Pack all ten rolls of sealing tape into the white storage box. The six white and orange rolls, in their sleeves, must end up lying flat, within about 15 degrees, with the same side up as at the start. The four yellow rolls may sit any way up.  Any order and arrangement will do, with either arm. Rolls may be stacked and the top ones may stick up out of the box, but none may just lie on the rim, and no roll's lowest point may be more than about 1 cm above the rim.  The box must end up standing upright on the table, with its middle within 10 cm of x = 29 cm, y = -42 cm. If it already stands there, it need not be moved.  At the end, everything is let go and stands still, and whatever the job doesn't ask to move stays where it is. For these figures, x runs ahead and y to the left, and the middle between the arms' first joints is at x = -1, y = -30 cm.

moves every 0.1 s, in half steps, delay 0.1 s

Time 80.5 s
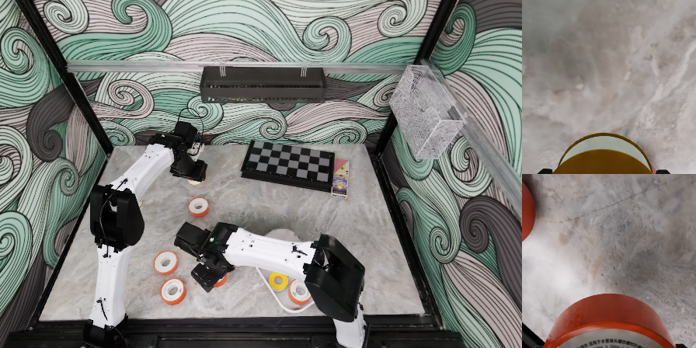C550 R467702328484598514565500576067 L442698412510594533596499473057

R504466494 L500488494
R498466496502498506490 L500486496
R494464496502500508490 L500484498
R494466498502500508490 L500484500
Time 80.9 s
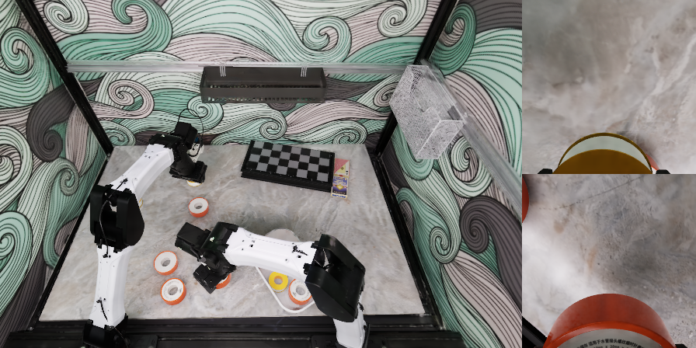C550 R469701327486598513565499576067 L442699411509595531596499473057

R492474498502500506490 L500484500
R496488498 L500486500
L500486500
R502506498 L500492500
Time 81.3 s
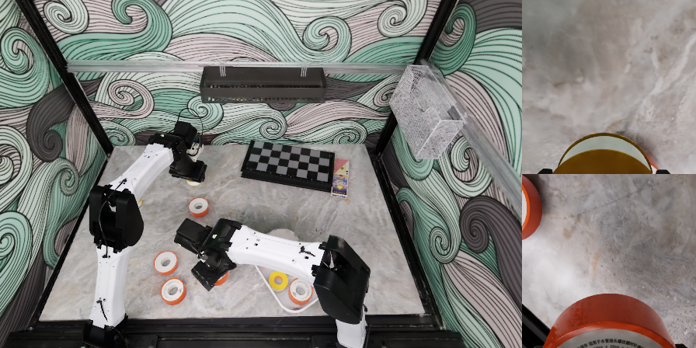C550 R468697327483597515565500576067 L442697411510594532596499473057

R500506498
R500506498 L502504500
R500506500 L500506500
R500506500 L502506500
R500506500 L500506500
R500506500 L500504502
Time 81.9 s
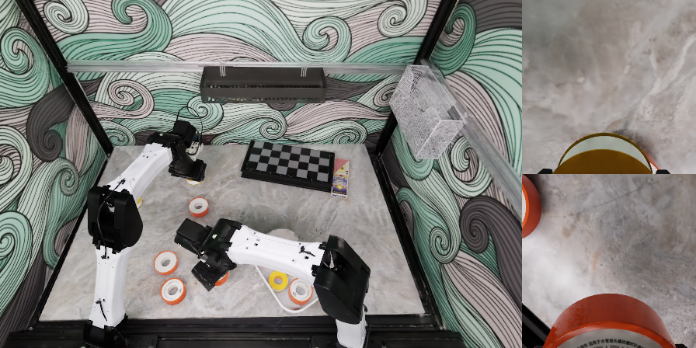C550 R468697327483598514565500576067 L442696411510594533596499473057

R500506500
R500506500
R500506500
R500504500
R520504499
R540506496
R566504493
R578488494502502504490
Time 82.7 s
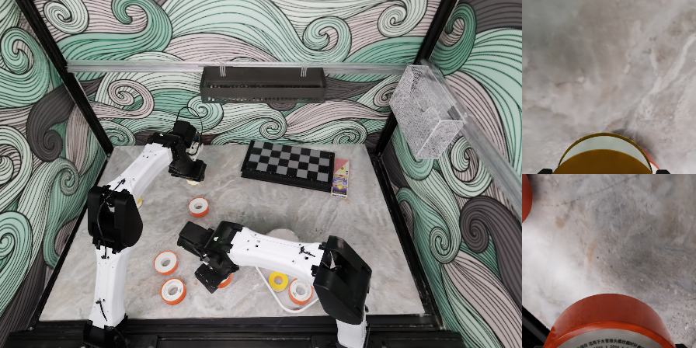C550 R473701325487598512566499575067 L442697411510594533596499473057

R580476500504502508490
R578476500507500510490
R578484498504498506490
R580492496504498504490
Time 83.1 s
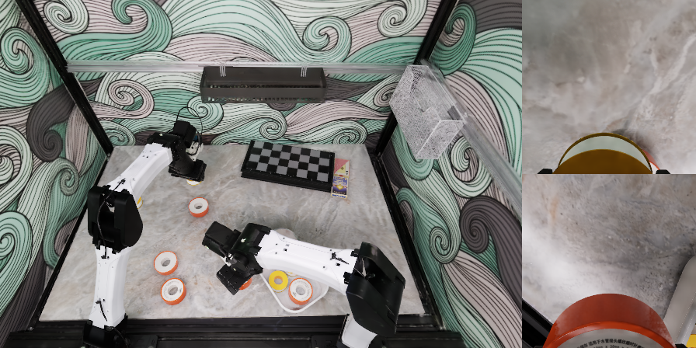C550 R487698325485598514569500573067 L442697411510594533596499473057

R580492496
R582494494
R582492494
R584494492502496502490
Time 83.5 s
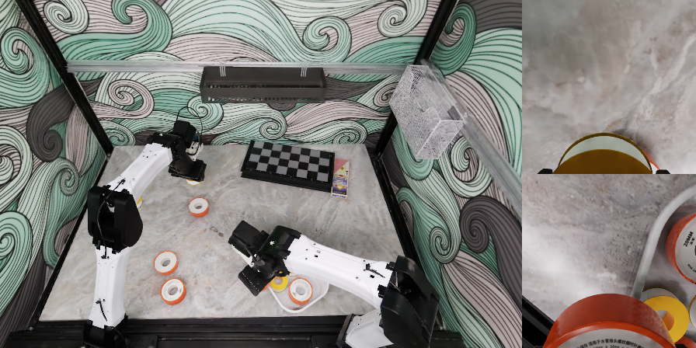C550 R501697324484597516570500571067 L442696411510594533596499473057

R586500489
R587504485
R587514485500494498490
R587520483500494498490
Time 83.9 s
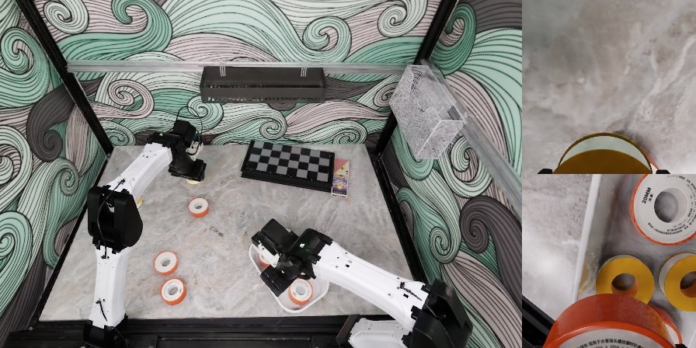C550 R514697324484597517572500569067 L442696411510594533596499473057

R579534484498494498490 L517504487
R569546484498492498490 L531504474
R546560490498490498490 L552504455
R524568495500490500490 L565500440
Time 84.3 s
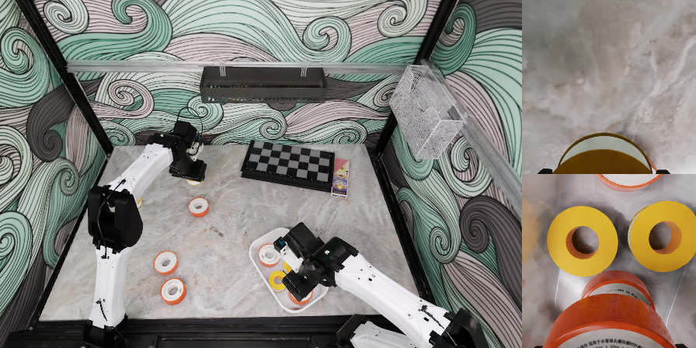C550 R528704321486598515574500568067 L443700410509595531596499473057

R504556502504490504490 L575478434504502498490
R494544508506492506490 L575460440510502497490
R489522513506492506490 L567456442510498497490
R489510513506494506490 L563462445510496497490
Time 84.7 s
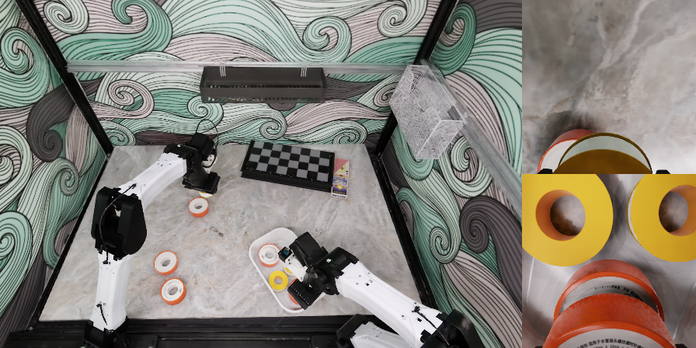C550 R529713320486598515572500570067 L456700400510595530595499470057

R492502508504496504490 L561474441506496498490
R496502502 L561480437
R498504500500496502514 L561478437
R498504498500496502514 L559474437506496500490
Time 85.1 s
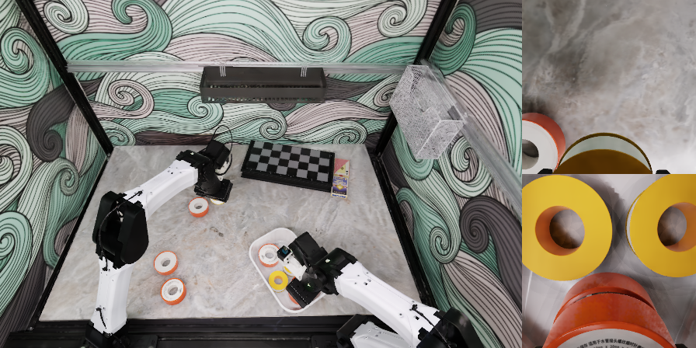C550 R528713321485597516571499570069 L467700391511595529595499469057

R500504498500496502510 L559472437506496500490
L557472437506496500490
R500486498 L555476437504496500490
R500470500 L553478433
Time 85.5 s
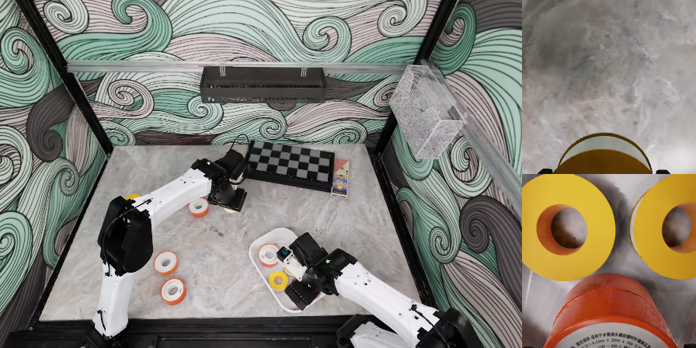C550 R528713321484597516570500571079 L477700383511595530595499468057

R508442500500502500500 L551478433
R512416503 L549480433
R514430501 L529480450
R536444498498504496500 L530478452502496502490
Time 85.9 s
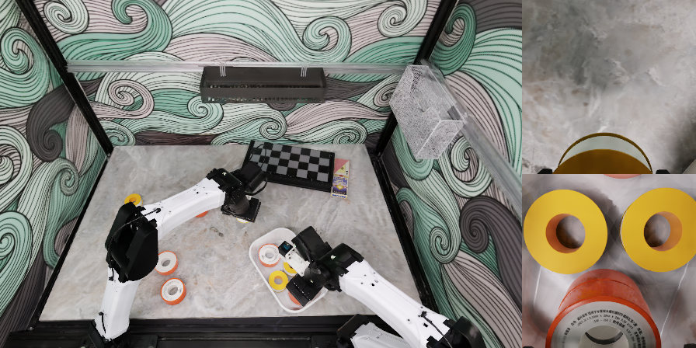C550 R529703324482596519571499570079 L489700373512595530595499467057

R558458493494506494500 L537478450
R576462500494508494500 L547478445
R578466504496506496500 L555486437
R578478502496502496500 L556498431
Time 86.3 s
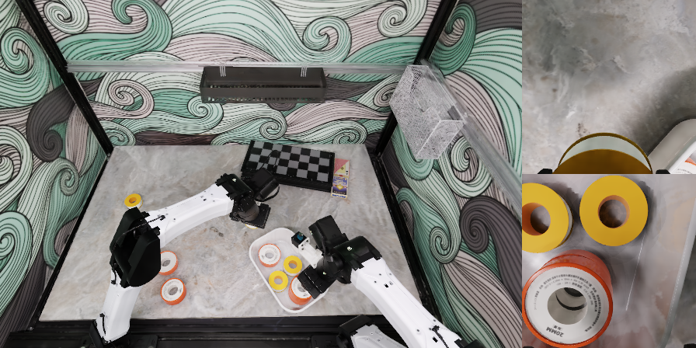C550 R538699325485597519577499564079 L496696368514594532595497468057

R576486502496498498500 L551510433498498506490
R574488504498496498500 L547514437498496508490
R573488508500496500500 L547510439498496508490
R571490510500494500500 L549508439500496508490
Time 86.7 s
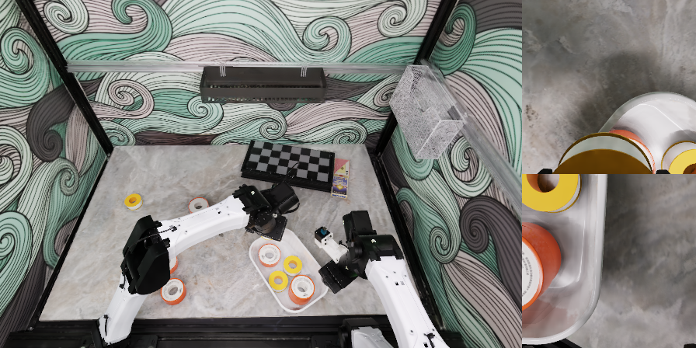C550 R554698327488597519582499557079 L509696357515594532594496466057

R571490512500494500500 L547512437498496508490
R565490515500494500500 L543522438499496510490
R561490515500494500500 L541530440499496510490
R547488514500494502500 L531546446501496510490
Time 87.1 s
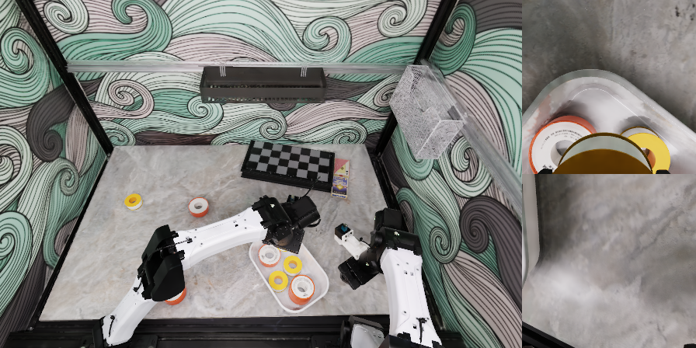C550 R565698328489598518584499554079 L519697349516594531594495465057

R535490512502494502500 L524552455501496510490
R521490511502494502500 L512544467501496510490
R508490508502494502500 L505544484502496508490
R500490508 L502538492504496506490
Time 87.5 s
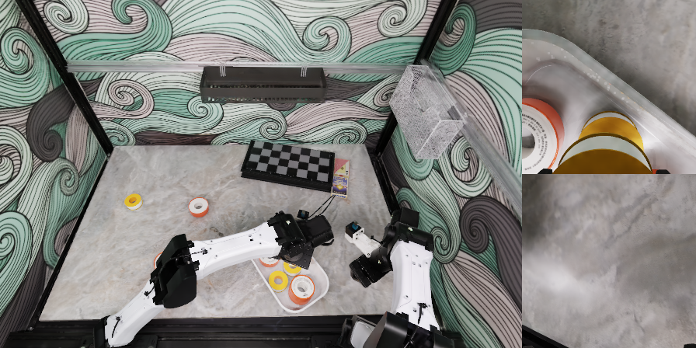C550 R571698329489598518584499554079 L524704341514595530594497465057

R496490506 L498534496504496504490
R496490504 L494538494504496506490
R496490504 L492540494502498508490
R496490504 L492536494502498508490
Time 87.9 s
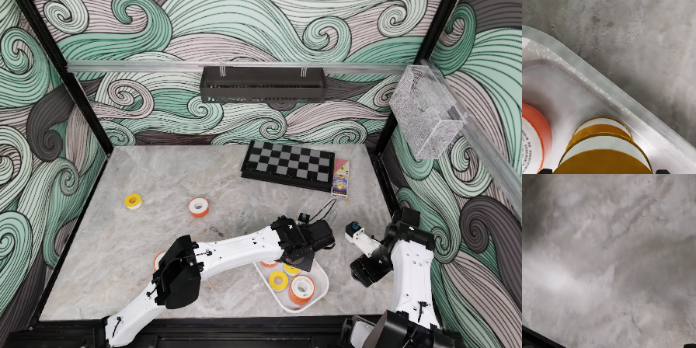C550 R572698330489598519583499556079 L526708341515594530594496467057

R496492504 L490536495502500508490
R496496500 L486538493502500508490
R498500498 L486540493503500510490
R498500496 L488528495502500508490
